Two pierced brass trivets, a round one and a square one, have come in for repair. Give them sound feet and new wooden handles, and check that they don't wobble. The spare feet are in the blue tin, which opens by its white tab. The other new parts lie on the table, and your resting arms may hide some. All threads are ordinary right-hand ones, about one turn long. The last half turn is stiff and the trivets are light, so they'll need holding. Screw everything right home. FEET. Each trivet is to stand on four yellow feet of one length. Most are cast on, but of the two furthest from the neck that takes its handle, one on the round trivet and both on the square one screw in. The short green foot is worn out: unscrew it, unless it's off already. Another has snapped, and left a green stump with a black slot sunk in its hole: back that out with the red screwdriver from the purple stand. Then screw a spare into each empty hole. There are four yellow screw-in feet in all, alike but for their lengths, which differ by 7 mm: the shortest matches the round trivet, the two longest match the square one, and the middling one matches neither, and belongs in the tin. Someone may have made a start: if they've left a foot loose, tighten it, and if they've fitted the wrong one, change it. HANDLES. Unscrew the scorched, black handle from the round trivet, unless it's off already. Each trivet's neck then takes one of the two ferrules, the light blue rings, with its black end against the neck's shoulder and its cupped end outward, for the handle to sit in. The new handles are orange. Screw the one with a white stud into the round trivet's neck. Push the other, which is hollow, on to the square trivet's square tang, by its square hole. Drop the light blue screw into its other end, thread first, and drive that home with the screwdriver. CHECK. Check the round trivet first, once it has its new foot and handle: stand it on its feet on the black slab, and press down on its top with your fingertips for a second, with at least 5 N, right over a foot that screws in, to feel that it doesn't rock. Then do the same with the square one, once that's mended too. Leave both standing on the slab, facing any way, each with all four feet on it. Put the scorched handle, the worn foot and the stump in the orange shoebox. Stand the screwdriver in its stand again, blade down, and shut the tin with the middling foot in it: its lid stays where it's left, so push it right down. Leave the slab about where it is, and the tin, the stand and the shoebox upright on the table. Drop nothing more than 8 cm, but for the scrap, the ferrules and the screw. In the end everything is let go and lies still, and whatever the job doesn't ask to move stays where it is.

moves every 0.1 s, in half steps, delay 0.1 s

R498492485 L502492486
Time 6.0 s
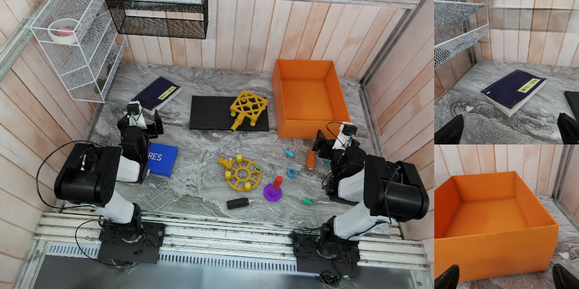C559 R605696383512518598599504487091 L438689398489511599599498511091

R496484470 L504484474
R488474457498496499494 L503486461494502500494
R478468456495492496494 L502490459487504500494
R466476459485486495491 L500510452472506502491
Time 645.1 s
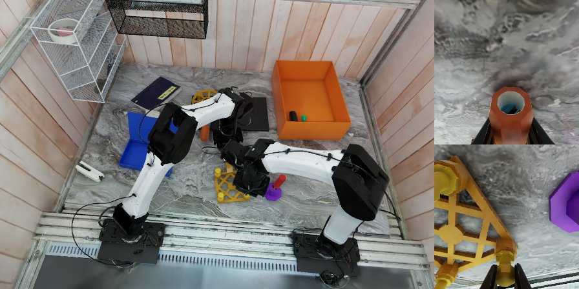C559 R529714333499600498592500462018 L513721376502598481599500511029

R498498501502452501492
R498498501504404501490
R498496501504366501490
R498496501504344501490
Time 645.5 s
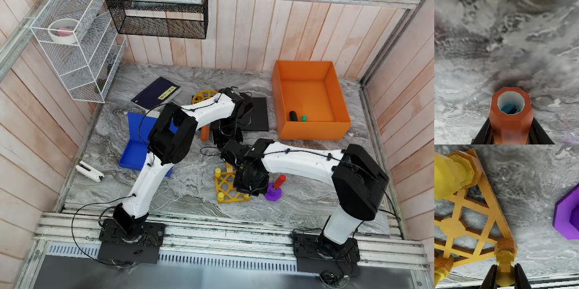C559 R529714333499600498600501491018 L513721376502598481599500511029

R499496502504334501490
R499496502504328501490
R499496502504326501490
R498496501506324502490
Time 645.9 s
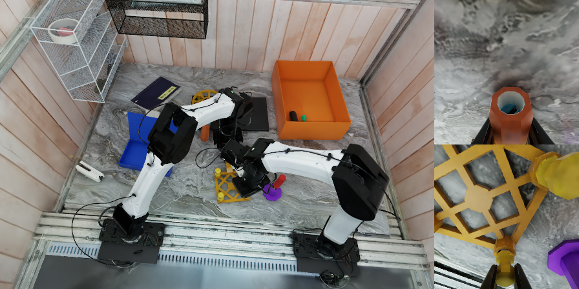C559 R529714333499600498577502564018 L513721376502598481599501511029

R499496502506324502490
R499496502506324502490
R499496502506322502490
R499496502506322502490
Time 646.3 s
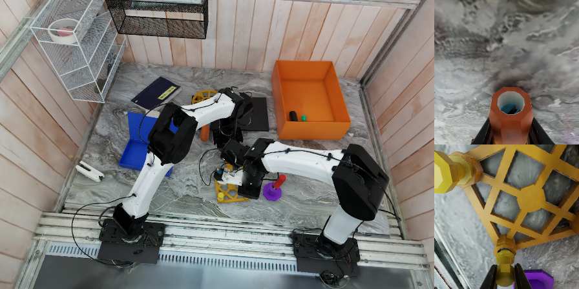C559 R529714333500600498506502600018 L513721376502598481599501511029

R499496502506322502490
R499494502506324502490
R499494504506324502490
R499494504506324502490
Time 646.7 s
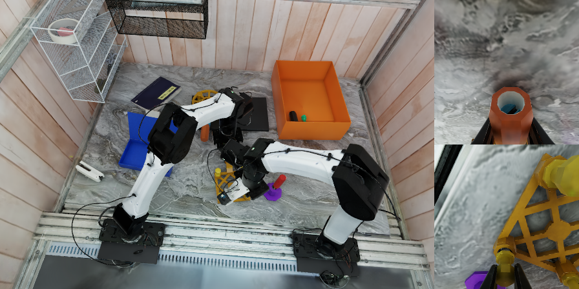C559 R530714332500600498431501572018 L513721376502598481599501511029

R499494504505370504521
R499496504503418503521
R499496504503456503515
R498496501503476503500
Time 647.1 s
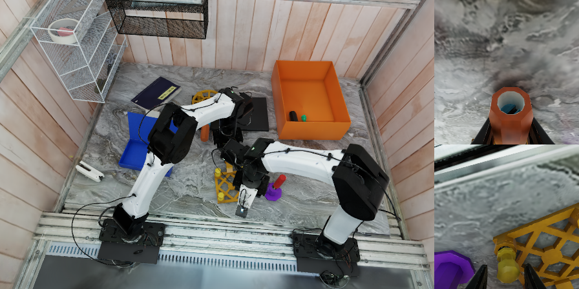C559 R530714333500600498404500529037 L513721376502598481599501511029

R498496501503486503500
R498496501503490503500
R499496502501540502500
R500496500499588502500
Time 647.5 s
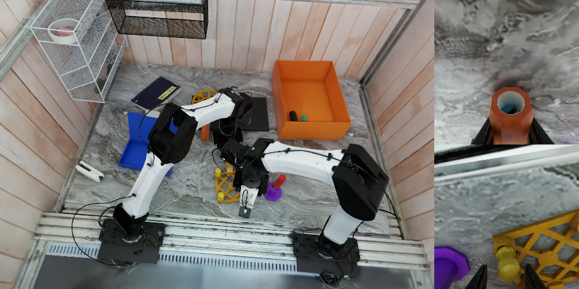C559 R530714333499600499403500526037 L513721376502598481599501511029

R500496500498628501500
R501496498498648501500
R501498498498660499500
R501498498498666499500
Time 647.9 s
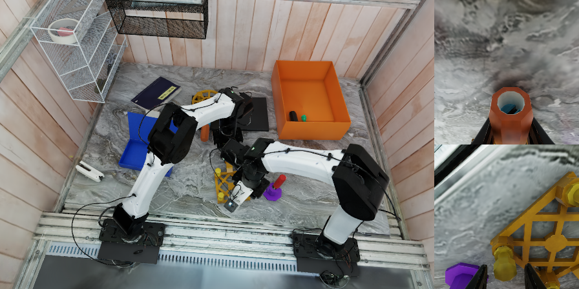C559 R529714333500600499436501576037 L513721376502598481599501511029

R500498500498668501500
R501498498498670501500
R501498498498670501500
R501498498498670501500
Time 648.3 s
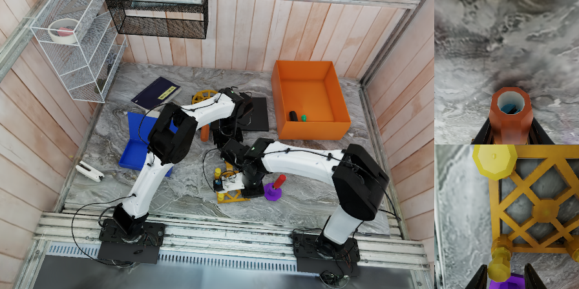C559 R529714333500600499508501600037 L513721376502598481599501511029

R501498498498670501500
R501498498496670501500
R501498498496670501500
R501498498496670501500
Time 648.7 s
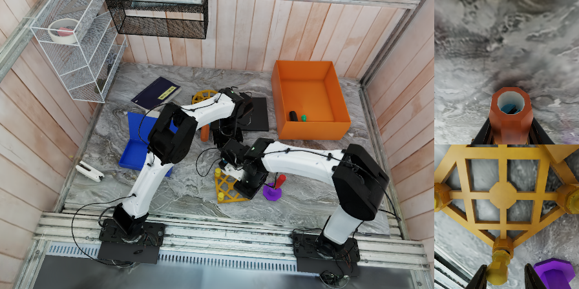C559 R529714333500600499576501565037 L513721376502598481599501511029

R499498498496672501500
R499498496496672501500
R499498496498626501500
R499498498498582501500
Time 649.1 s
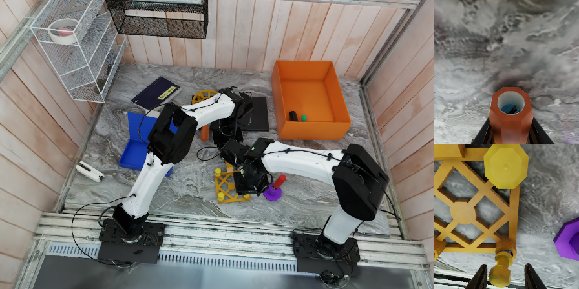C559 R529714333499600498600501496037 L513721376502598481599501511029

R501498498498544501500
R501498498499526502500
R501498498500516500500
R501498498500512500500
